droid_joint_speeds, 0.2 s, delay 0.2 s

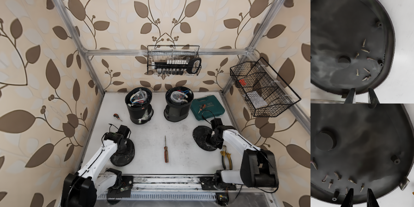R joints 0 81 44 -50 0 28, 221 -303 33, 4 1 -100, -46 -89 -2, 16. L joints -15 64 41 -66 0 -23, 159 264 69, 5 -1 -100, 14 -99 1, 16. Camera -97 55 909, 61 2 -79, 1 -100 -2

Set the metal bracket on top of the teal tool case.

[0.26, -0.15, 0.35, -0.12, -0.39, -0.71, 0.76, -0.39, 0.33, 0.77, -0.17, -0.30, -0.51, 0.83]
